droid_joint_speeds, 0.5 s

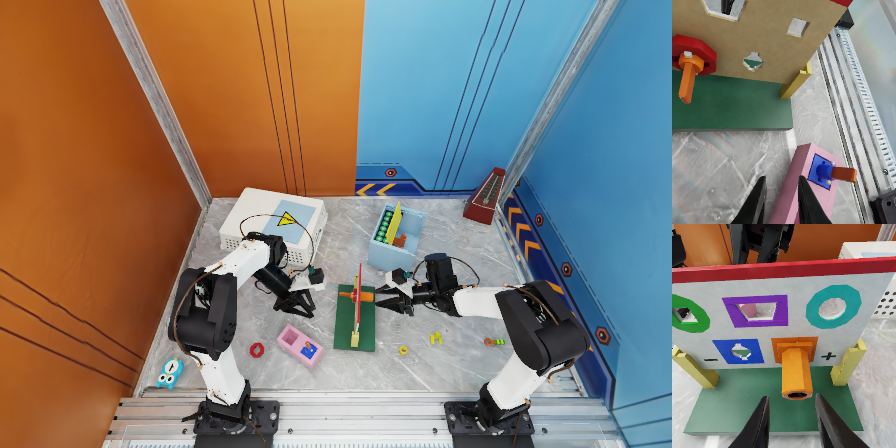R joints 18 99 37 16 -61 -39, 277 -59 95, 6 94 -34, 100 -7 -2, 36. L joints -12 103 70 -75 46 87, 228 135 116, -35 -67 -66, -93 15 34, 25. Camera -127 61 900, 64 0 -77, 0 -100 0

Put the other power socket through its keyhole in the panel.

[0.00, 0.00, 0.00, 0.00, 0.00, 0.00, 0.61, -0.28, -0.41, -0.14, 0.03, -0.52, -0.01, 0.73]
